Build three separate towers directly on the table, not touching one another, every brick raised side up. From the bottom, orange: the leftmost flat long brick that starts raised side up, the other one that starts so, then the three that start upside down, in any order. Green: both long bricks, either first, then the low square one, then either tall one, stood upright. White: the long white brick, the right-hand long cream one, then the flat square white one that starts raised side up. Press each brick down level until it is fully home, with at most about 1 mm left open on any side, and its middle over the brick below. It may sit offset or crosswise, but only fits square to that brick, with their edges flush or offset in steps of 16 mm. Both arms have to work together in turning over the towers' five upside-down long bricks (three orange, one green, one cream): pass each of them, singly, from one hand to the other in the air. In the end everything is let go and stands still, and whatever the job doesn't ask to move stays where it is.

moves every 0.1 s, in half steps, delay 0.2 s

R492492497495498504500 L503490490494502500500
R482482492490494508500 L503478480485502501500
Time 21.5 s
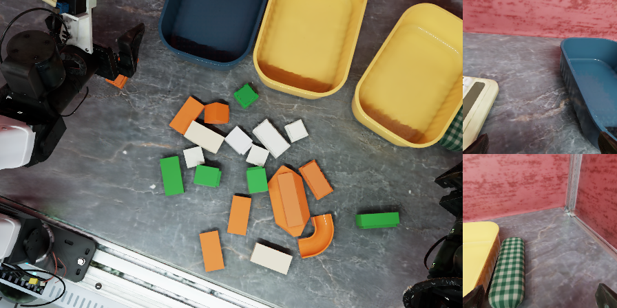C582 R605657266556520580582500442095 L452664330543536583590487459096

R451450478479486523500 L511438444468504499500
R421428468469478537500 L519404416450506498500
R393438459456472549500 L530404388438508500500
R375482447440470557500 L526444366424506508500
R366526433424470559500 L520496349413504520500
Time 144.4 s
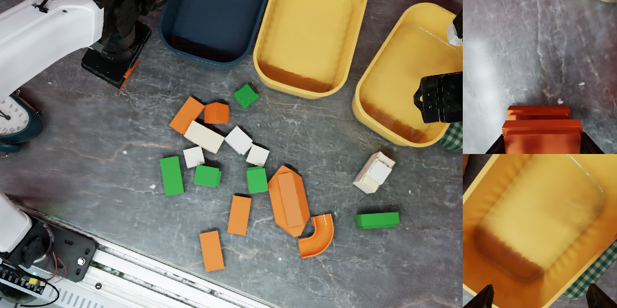C582 R584658296498597526598497519079 L452677315483598512545497589063

L497492497
L496492501
L498490505
L500488506
L502486506
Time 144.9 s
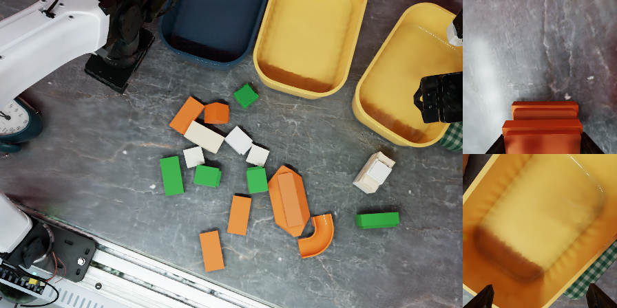C582 R584658296498597526598497519079 L452679313482598511546499589063

L502486506
L502486506
L502486506
L502488506
L502488506
L502490506
L501492504
L501496502
L501498502
hold
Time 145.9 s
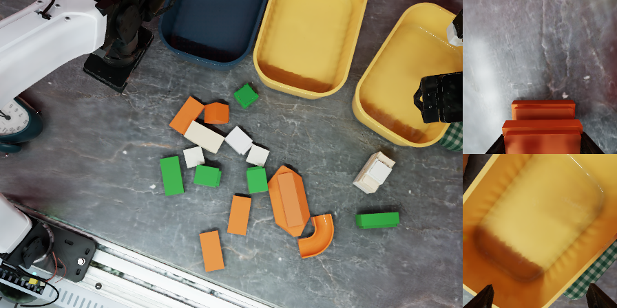C582 R584658296498597526598497519079 L452677313482598512546497589063

hold
L499498503
L495500504
L493502505
L489504506
L489508506
L491512504
L494514500
L494516496
L492516495
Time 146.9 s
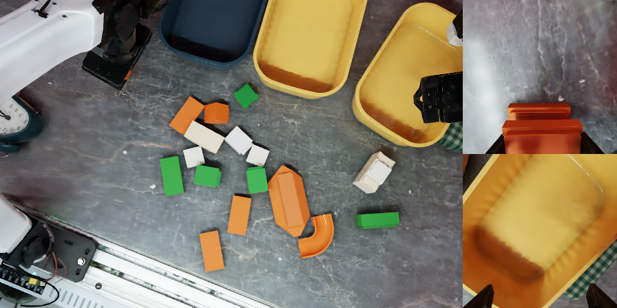C582 R584658296498597526598497519079 L452677315483598514545495589063

L491516493
L492514495
L491514493
L491512493495502504490
L491512493495502504490
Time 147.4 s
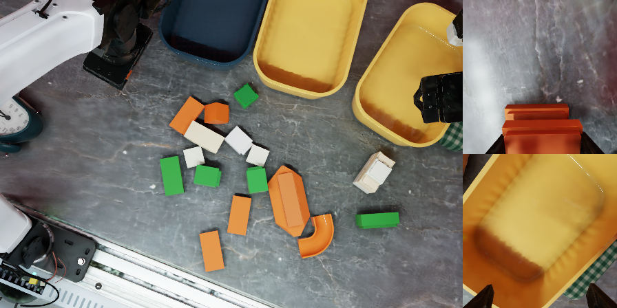C582 R584658296498597526598497519079 L452678315484598514545494589063

L493512494
L493510494
L496508495
L497508497
L497506499
L499506498
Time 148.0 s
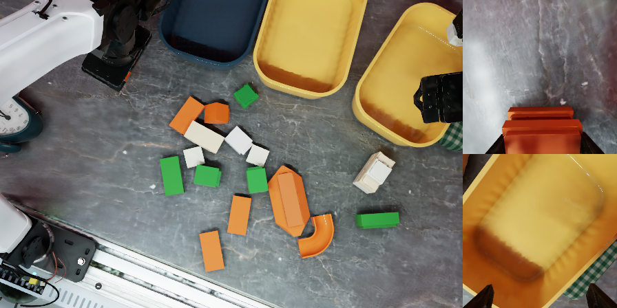C582 R584658296498597526598497519079 L451678314483598514546496589063

L499506498
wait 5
L498500501
hold
hold
L498502501
L498504501
L498508501
L500510500
L500512500
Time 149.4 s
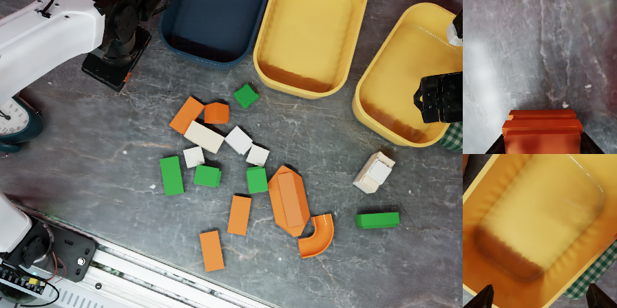C582 R584658296498597526598497518079 L451679314482598513546497589063

L502512499
L500518496497502499490
L501524491495500498490
L501526491
L500526489
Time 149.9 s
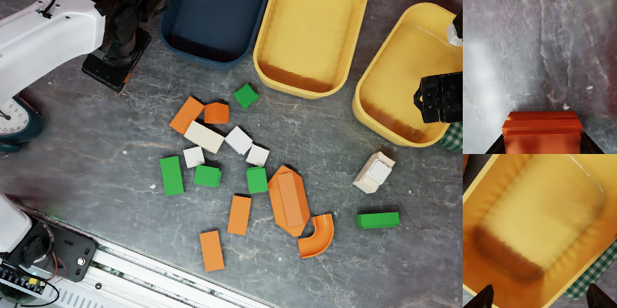C582 R584658296498597526598497518079 L451680314482598513546497589063

L500526489
L502522489496500500490
L500520489498500501490
L500520489
L500520489496500500490
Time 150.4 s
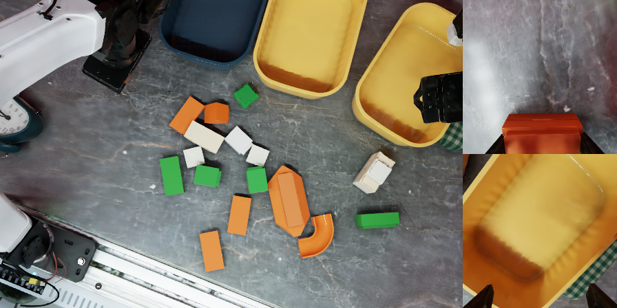C582 R584658296498597526598497518079 L451681314482598513546496589063

L500518489493500498490
L501518491490500497490
L501518491488500496490
L502514493490500497490
L500508496493500498490
L501504497498500501490
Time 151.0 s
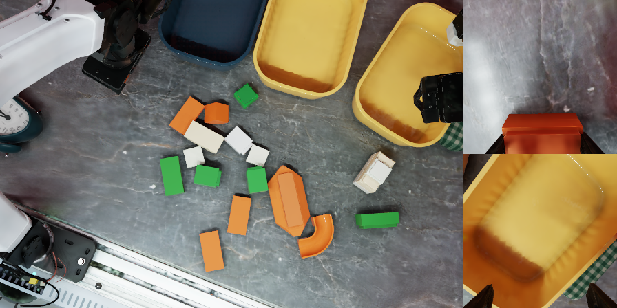C582 R584658296498597526598497518079 L451681314483598513546496589063

L500498500
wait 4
L499498498499500503520
L499496498501500502520
R499500498 L499494498501500502518
R497498499 L501488504
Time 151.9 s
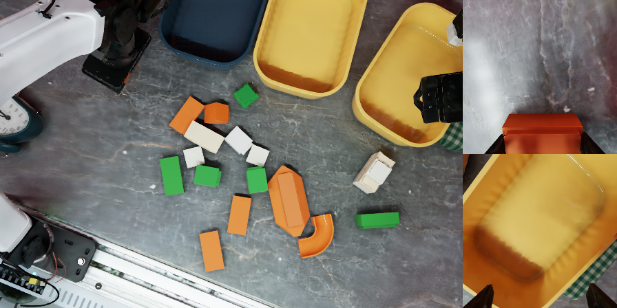C582 R584658296498597526598497518079 L450681314483598512546497589072

R473492495497494499500 L502478506507500497500
R447484495497488499500 L505468507511500496500
R403474492497478499500 L507442508518502487500
R369466492500470500500 L509414507528504477500
R351460490502466499500 L515396501534514455500
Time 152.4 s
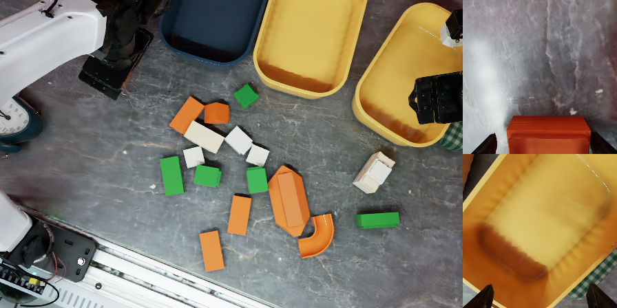C582 R580658296497597524598498522079 L450682313482598511546499589081

R349454491506468500500 L525394497537524435500
R353454490508468499500 L531404491543540422500
R356456493509470501500 L539408490550552417500
R356464497511470500500 L545406489564566420500
R354474500509468501500 L551396494578572423500
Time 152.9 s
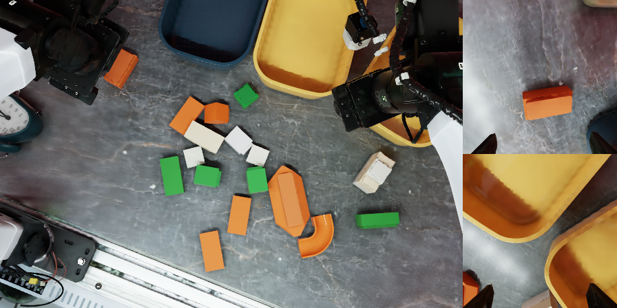C582 R549657295491598520589499546079 L448667309510596526548472583081

R354496498506468500500 L551388494594578432500
R354516498503468501500 L551382494606582441500
R355538495500470500500 L548374490619584453468
R354542500502468499500 L546368485631584461468
R351546501503468501500 L541364478642582474482
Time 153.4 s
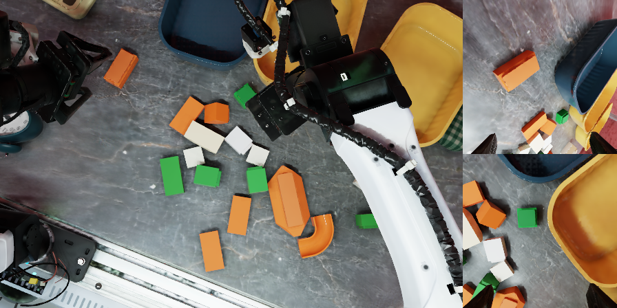C582 R517656294485597520574498567079 L448657303556568547550427546074

R349546504505468502500 L536360471649580482500
R368548503505470502500 L532358466657580496500
R385546501503474501500 L529360457664576504500
R427530504504482500500 L526366450664572515500
R460512507505490502500 L523378442662568520500
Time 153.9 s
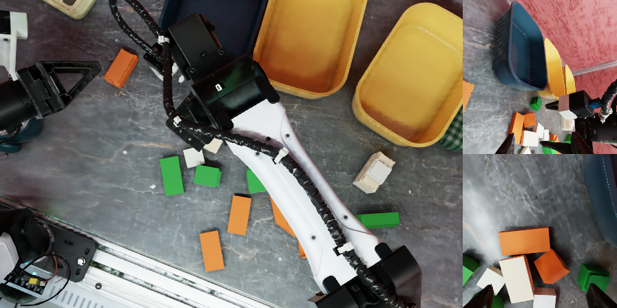C582 R487668293482597515558498581079 L451644300583524551542414472050

R488500502503494501500 L519396448634554522500
R494492507 L516420451606540520500
R496492506 L512444459574526515500
R496492506 L511460466552518512500
R496494506 L507472474535512508500
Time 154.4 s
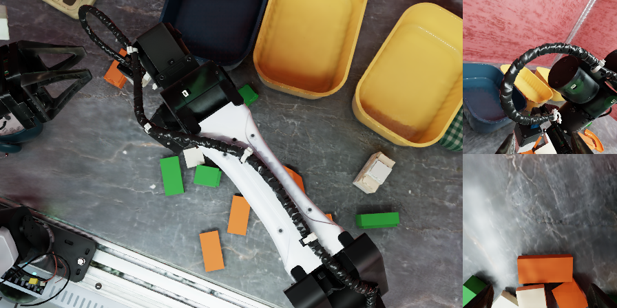C582 R480672292481597514554498584079 L452631297594500534530454417050

R496494506 L507478478528510506500
R498494505 L505476479526508505500
L506478481523508504500
L506478481521508505500
L506480481521508505500
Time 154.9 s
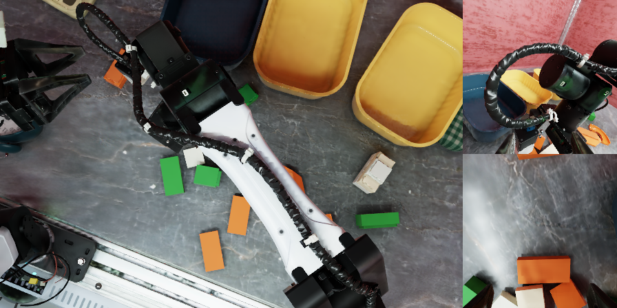C582 R480671293480597516553497585079 L453629296595499531528463412050

L506482481517506504500
L503486486514504503500
L502492493510502503500
hold
hold
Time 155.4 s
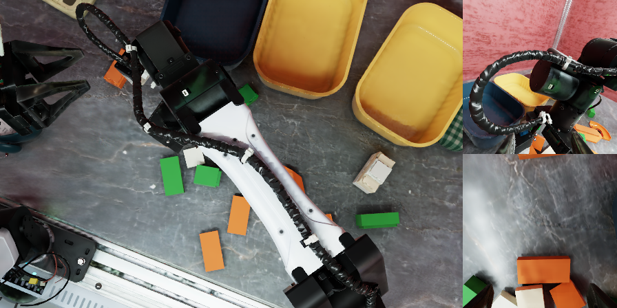C582 R480671293480597516552497585079 L453627293596499528526471408050

hold
hold
hold
hold
R500502500
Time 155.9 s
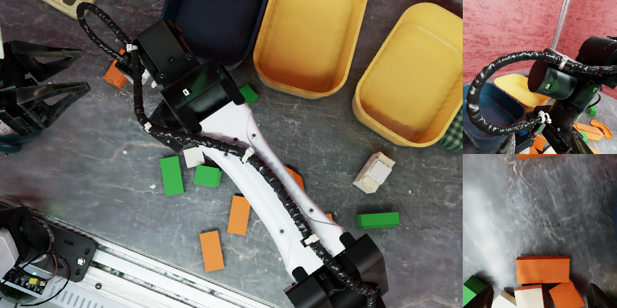C582 R480671293480597516552497585079 L453627293596499527526473407050

R501504504
R503508503497500499500
R502518506
R501526504495498498500
R501536502494498496500
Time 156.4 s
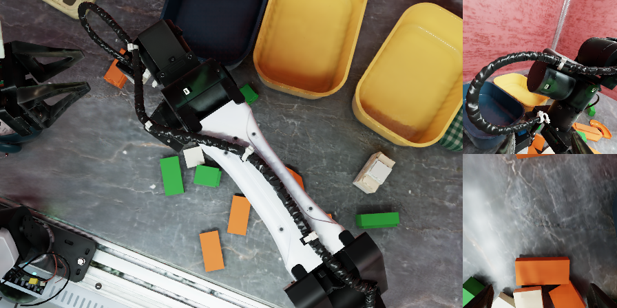C582 R480672293480597515552498585079 L453627293596499527526472408050

R500542500494498496500
R500544496492500495500
R501540497494500496500
R499526498
R499514498497500499500
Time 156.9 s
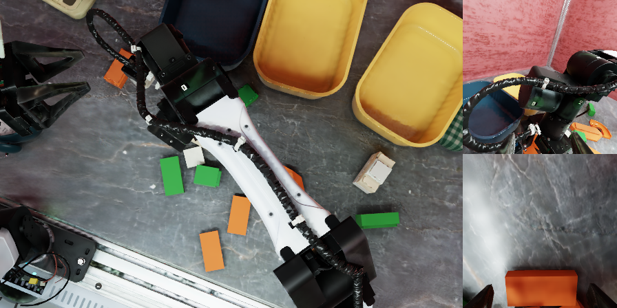C582 R480679294482598511552500585079 L453627293596499527526472408050

hold
hold
hold
hold
hold
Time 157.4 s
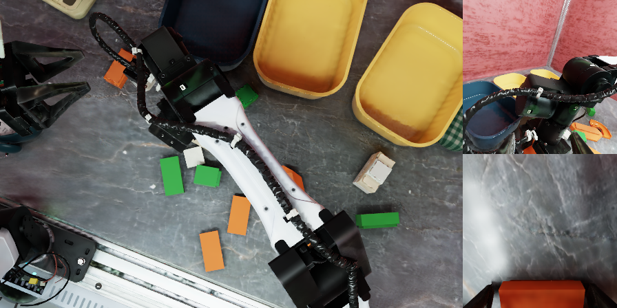C582 R480683294483598509552501585079 L453627293596499527526472408050

hold
R500498500499500498460
R500498500499500498460
R499500498499500498460
R502502495499500498460
R502498495499500498460
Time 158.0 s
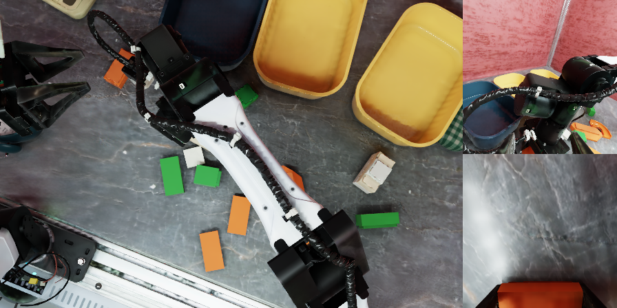C582 R480683295483598510552500585063 L453627293596499527526472408050

R503496497
R501484497500500500490
R497472499503500501490
R494450500508500503490
R491428505511500507490
R492416507512502510490
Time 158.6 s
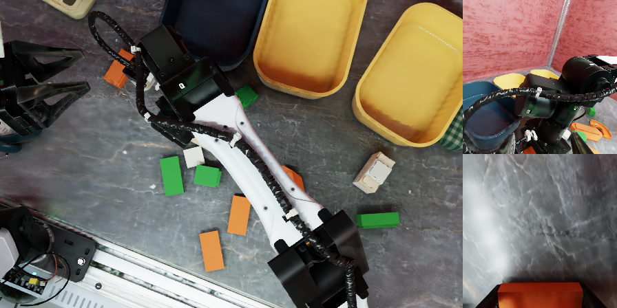C582 R480683294483598509552501585063 L453627293596499527526472408050

R493400509516504513490
R494382513516520532490
R496370512514538548490
R506358511506562573490
R511346524502578591490
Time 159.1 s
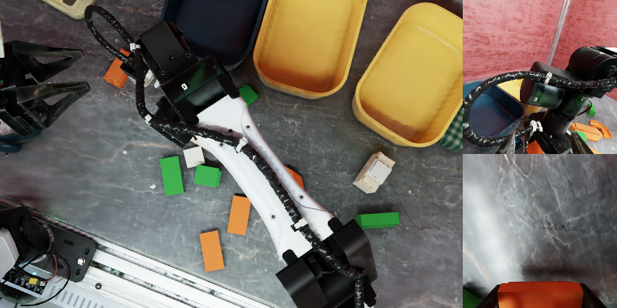C582 R480676292479597511555502583063 L453627293596499527526472408050

R516346526496584602490
R511346528492582608490
R507354523486572610490
R505362518482562610490
R508370514479550608490 L504500500
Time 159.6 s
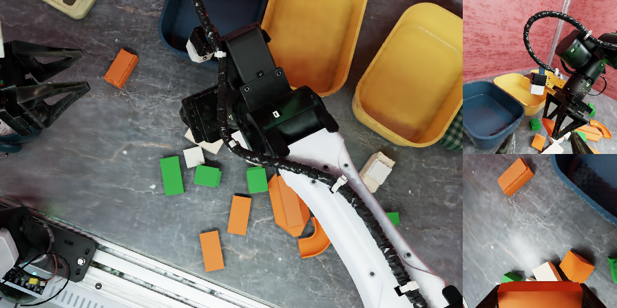C582 R490658291446581524579539547063 L453627293596499527526472408050

R513372512478542607490 L511502500500502500500
R516378509479532602490 L549508499502512499500
R521380505479522598490 L584516500504520499500
R523386500480510593490 L630524498506530500500
R526394496480502589490 L648528502510532498500
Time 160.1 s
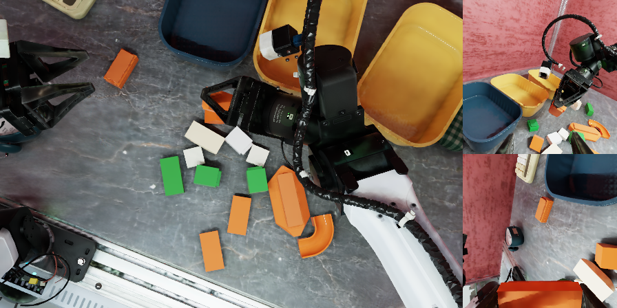C582 R496649291422552534557581508063 L455627293597499525524472407050

R528406489480494578490 L654524501512534498500
R527420487481488569490 L652518500516532496500
R521446488486486552490 L614508502518524495500
R515470488486488537490 L581504499515516494500
R506476487493492522490 L538500498511506496500
